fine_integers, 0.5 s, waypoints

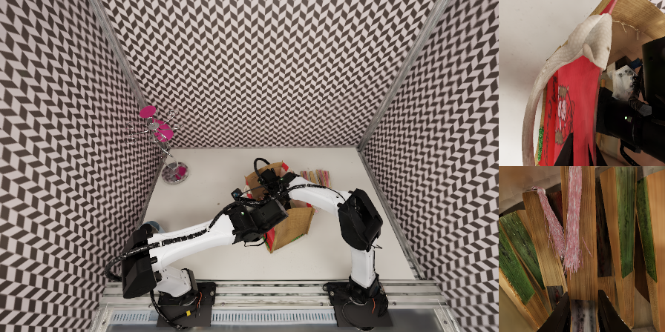R 303 -25 62, 12 8 -99, 13 -99 -7, 25. L 236 45 193, 70 -10 -71, 42 -75 52, 12. Camera -114 70 872, 64 1 -77, 0 -100 -1
30250,-2536,6237,-30559,-1885,-1887,2549,23614,4469,19313,24669,8758,9498,1218

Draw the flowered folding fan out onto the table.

30019,-2534,8314,-30371,-1963,-1902,0,23588,4445,19293,24672,8753,9493,0
